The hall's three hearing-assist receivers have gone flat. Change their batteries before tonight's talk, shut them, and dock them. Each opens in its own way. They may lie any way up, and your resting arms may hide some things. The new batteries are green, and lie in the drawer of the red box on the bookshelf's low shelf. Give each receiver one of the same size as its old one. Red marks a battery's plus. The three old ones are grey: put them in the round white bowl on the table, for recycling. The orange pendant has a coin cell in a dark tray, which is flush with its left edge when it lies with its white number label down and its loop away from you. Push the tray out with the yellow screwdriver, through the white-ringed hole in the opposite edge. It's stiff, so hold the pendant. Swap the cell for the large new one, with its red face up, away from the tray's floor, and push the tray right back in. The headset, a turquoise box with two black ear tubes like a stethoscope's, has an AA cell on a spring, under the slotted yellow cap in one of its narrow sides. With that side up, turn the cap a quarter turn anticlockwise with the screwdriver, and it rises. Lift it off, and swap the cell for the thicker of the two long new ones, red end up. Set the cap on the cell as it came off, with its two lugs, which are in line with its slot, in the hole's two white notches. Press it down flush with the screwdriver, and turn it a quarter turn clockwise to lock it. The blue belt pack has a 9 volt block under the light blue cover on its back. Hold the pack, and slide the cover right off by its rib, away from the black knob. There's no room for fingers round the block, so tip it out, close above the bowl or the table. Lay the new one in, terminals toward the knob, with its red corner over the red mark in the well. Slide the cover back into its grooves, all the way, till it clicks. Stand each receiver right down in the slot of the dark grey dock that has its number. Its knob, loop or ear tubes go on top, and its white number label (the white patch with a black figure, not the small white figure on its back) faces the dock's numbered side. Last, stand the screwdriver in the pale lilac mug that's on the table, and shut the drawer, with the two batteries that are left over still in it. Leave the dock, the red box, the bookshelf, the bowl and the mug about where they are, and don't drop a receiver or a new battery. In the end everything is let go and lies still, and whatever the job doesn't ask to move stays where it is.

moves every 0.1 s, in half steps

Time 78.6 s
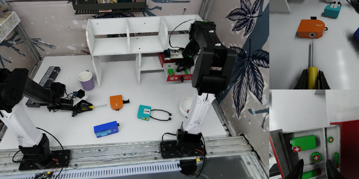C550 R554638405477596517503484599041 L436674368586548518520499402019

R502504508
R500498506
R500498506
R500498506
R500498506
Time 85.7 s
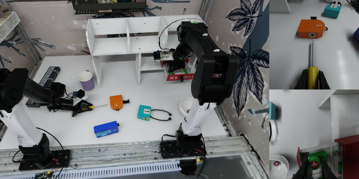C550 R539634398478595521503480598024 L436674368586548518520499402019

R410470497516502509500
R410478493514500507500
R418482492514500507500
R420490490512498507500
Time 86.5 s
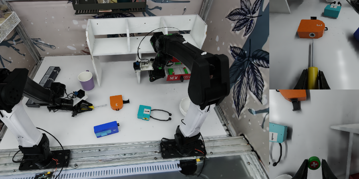C550 R518643390478596514498485599024 L436674368586548518520499402019

R424510492510492507500
R422518490508492506500
R420526490506492504500
R420530492504492504500
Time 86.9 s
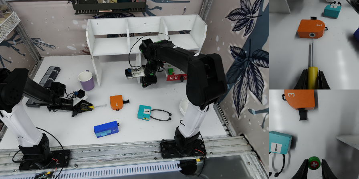C550 R507650385478597511492487599024 L436674368586548518520499402019

R418532490502492504500
R418532490502492506500
R418530490502492506500
R417532487502490506500
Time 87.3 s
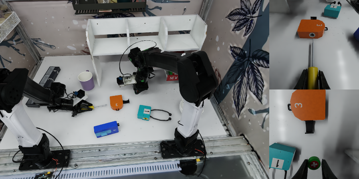C550 R498657381480598506487492599024 L436674368586548518520499402019

R418528490502492506500
R424524490504492506500
R434514492504494508500
R446510497506496508500
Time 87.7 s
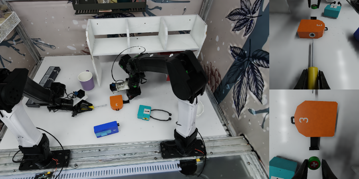C550 R489665378481598502483495598024 L436674368586548518520499402019

R454508501506496508500
R458508500504496508500
R460504502504496508500
R464500502504496508500
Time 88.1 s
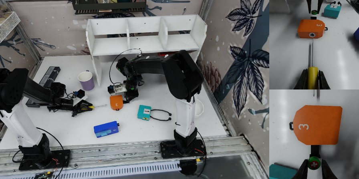C550 R486669377482598501482496598024 L436674368586548518520499402019

R468500502506496508500
R470500502506496508500
R472502502506496508500
R472502502506496508500
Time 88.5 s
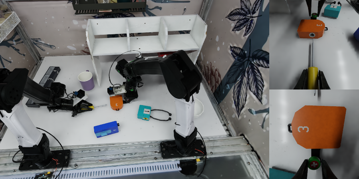C550 R485671377482598500482496598024 L436674368586548518520499402019

R474496505506496508500
R474492505506496508500
R472488504505496510500
R472488504506496508500
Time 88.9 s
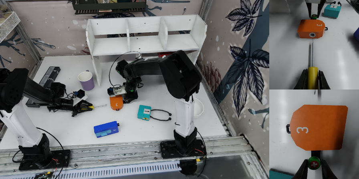C550 R485672377481598501482496598024 L436674368586548518520499402019

R474488503506496508500
R474486503506496508500
R476488503504496508500
R484488503504498506500
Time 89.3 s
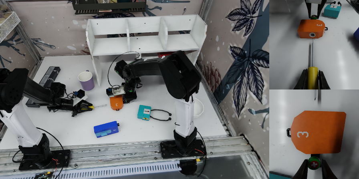C550 R484672377480598502481494598024 L436674368586548518520499402019

R488488503
R492490504
R492490504
R494490504
